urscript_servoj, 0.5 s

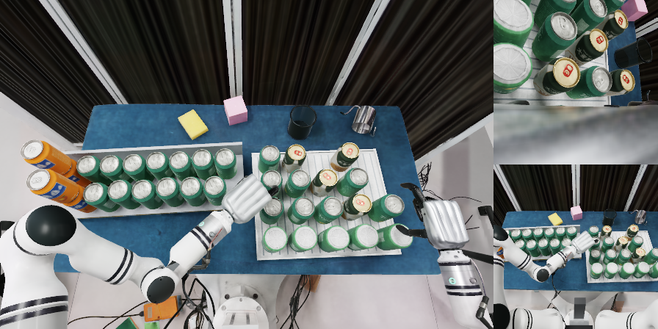R joints 8 -60 3 -93 -87 83 3, 354 -411 199, 44 53 -73, 85 3 53, 101, tips -29 69 141, -34 155 141, -42 84 99, -60 84 95, -65 80 62. L joints -75 -86 -7 -116 40 70 71, 380 -36 178, 17 -24 -95, 49 -82 30, 95, tips 20 70 141, 30 153 142, 34 83 89, 46 79 72, 62 74 65. Camera 198 -12 861, 38 0 -93, 1 -100 0
servoj([0.1340, -1.0393, 0.0520, -1.6287, -1.5123, 1.4558, 0.0483]) # right
rq_move(0) # right
set_thumb([-0.029, 0.069, 0.141]) # right
set_index([-0.034, 0.155, 0.141]) # right
set_middle([-0.042, 0.084, 0.099]) # right
set_ring([-0.060, 0.084, 0.095]) # right
set_little([-0.065, 0.080, 0.062]) # right
servoj([-1.3028, -1.4988, -0.1196, -2.0223, 0.6980, 1.2234, 1.2442]) # left
rq_move(14) # left
set_thumb([0.020, 0.070, 0.141]) # left
set_index([0.030, 0.153, 0.142]) # left
set_middle([0.034, 0.083, 0.089]) # left
set_ring([0.046, 0.079, 0.072]) # left
set_little([0.062, 0.074, 0.065]) # left

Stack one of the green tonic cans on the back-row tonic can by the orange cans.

servoj([-1.3946, -1.7212, -0.1722, -1.8679, 0.5798, 1.2565, 1.3061]) # left
rq_move(21) # left
set_thumb([0.020, 0.069, 0.141]) # left
set_index([0.030, 0.154, 0.142]) # left
